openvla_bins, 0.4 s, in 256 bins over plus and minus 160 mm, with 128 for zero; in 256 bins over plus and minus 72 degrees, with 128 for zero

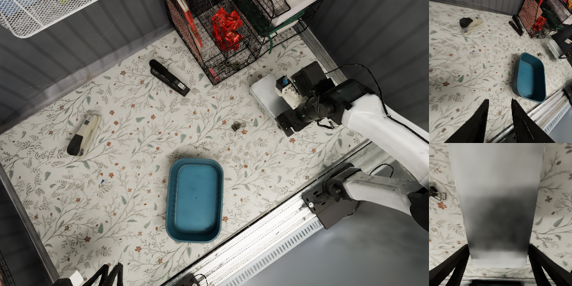R 241 -80 720, -9 5 100, 81 -57 10, 87. L -243 300 546, 8 -64 77, 93 -24 -29, 35. Camera 774, 0 -16 -99

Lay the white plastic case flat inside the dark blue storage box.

128 129 129 128 128 128 212 128 128 128 128 128 128 104
